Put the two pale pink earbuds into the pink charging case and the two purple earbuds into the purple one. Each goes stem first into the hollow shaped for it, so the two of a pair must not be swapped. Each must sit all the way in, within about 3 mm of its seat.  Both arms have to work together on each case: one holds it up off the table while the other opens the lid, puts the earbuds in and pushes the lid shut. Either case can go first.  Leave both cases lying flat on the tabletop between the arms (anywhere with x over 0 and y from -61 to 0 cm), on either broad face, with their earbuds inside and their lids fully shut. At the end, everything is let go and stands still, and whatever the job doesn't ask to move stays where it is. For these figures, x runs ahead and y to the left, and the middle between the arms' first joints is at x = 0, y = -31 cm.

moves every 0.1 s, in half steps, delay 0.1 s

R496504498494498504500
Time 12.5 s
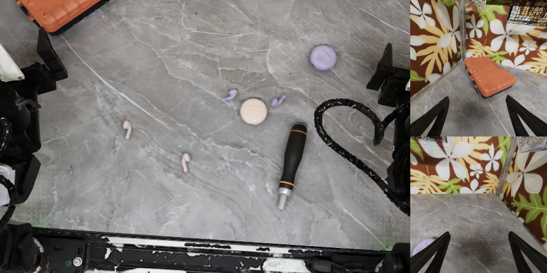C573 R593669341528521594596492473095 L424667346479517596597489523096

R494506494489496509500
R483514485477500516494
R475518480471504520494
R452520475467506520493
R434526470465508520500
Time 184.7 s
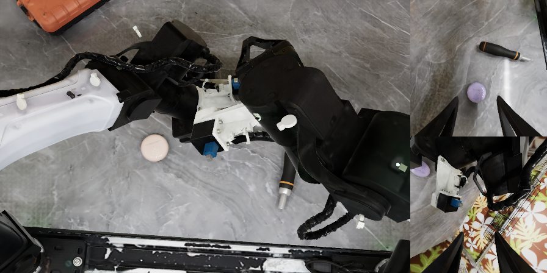C573 R519628319478555581451422540050 L511682318562578504503503400065

hold
hold
hold
hold
hold
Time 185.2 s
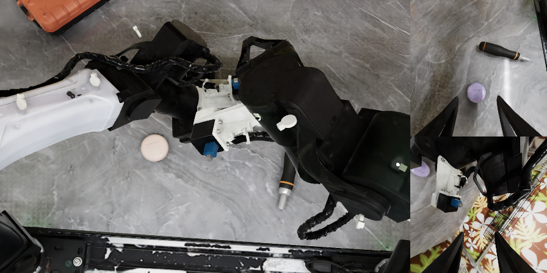C573 R519628319478555581451422540050 L511681317562578504503502400065

hold
hold
hold
hold
hold
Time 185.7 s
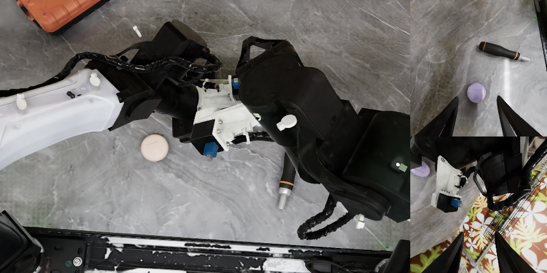C573 R519628319478555581451422540050 L511681317562578504503502400065

done
